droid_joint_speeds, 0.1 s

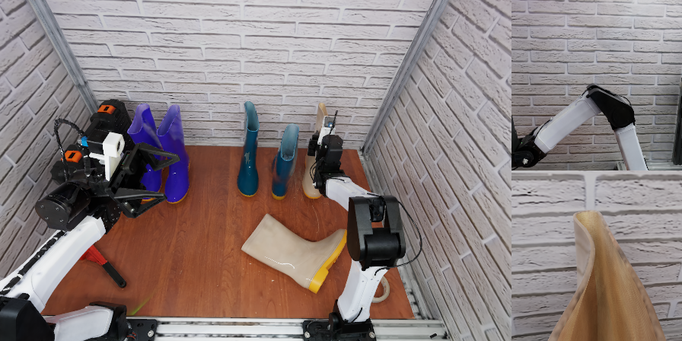R joints 4 109 72 31 12 -1, 580 -303 243, 98 -15 -12, -14 -99 5, 40. L joints -7 70 54 87 76 -72, 198 115 473, -5 -97 24, -100 6 4, 93. Camera -111 -42 868, 64 -3 -77, 0 -100 4

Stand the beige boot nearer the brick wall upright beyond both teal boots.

[0.00, 0.02, -0.02, 0.04, -0.01, 0.02, 1.00, 0.00, 0.00, 0.00, 0.00, 0.00, 0.00, 0.01]
